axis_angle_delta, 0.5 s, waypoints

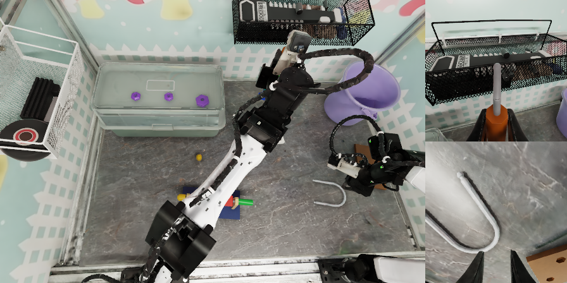R 267 -345 56, 1 -1 -100, 76 -65 1, 28. L 525 -38 370, 97 -26 -3, -26 -97 -1, 18. Camera 127 179 750, 40 -8 -91, -4 -100 7

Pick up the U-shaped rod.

right gripper: 2.8
left position: 0.4 0.6 1.7; rotation: -0.52 -0.71 0.48 4.7; gripper: 0.0
